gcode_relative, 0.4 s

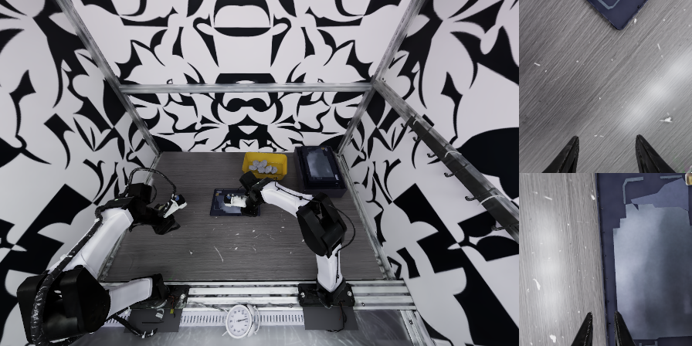R 315 9 56, 3 40 -92, 100 -7 1, 21. L 246 293 101, 22 -26 -94, -75 -67 2, 54. Camera -49 -55 801, 62 -1 -78, -1 -100 1

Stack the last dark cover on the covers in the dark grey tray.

T1 G91 G1 X-0.9 Y8.5 Z-1.6 A0.3 B0.0 C1.4 S21.3
T2 G91 G1 X-2.4 Y7.9 Z0.4 A-0.2 B-0.1 C1.3 S55.1
